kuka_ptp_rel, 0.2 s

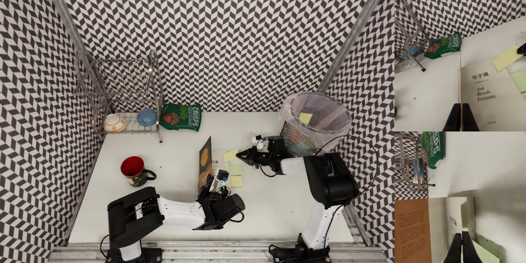R joints 8 111 51 21 -47 48, 411 -121 57, 41 80 -44, -3 -47 -88, 0. L joints -71 100 48 3 -70 -25, 265 22 123, 96 9 -26, -1 -94 -34, 2. Camera -115 69 877, 63 1 -77, 0 -100 -1

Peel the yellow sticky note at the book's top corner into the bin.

R: PTP_REL {A1 -0.69, A2 -6.87, A3 1.53, A4 -8.59, A5 2.42, A6 -2.95}
R: GRIP(0.0)
L: GRIP(0.0)
